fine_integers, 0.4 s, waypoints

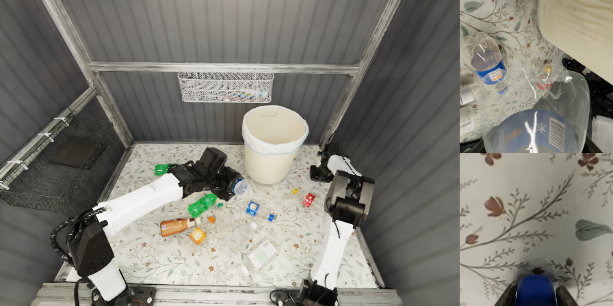R 494 -477 18, 29 -10 -95, -20 -98 4, 29. L 330 -75 206, 33 -64 -69, 63 -40 67, 57. Camera -62 -59 809, 68 2 -74, 2 -100 -1
49373,-47718,1806,30201,-2879,4672,2867,32994,-7523,20564,21242,9739,394,5676

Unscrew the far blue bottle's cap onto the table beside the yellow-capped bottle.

49476,-47754,2039,30189,-2862,4723,0,32996,-7528,20575,21247,9722,402,1597
